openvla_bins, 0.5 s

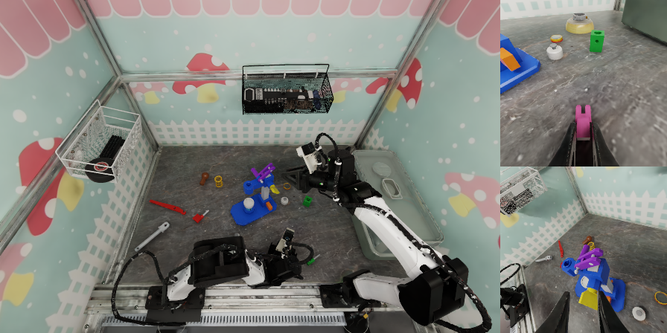R 130 27 738, -80 -13 59, 60 -30 74, 27. L 150 298 871, 38 -42 82, 91 31 -26, 13. Camera 883, 0 -63 -78

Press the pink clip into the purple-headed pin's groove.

128 128 128 128 128 128 75 127 118 115 129 123 142 0
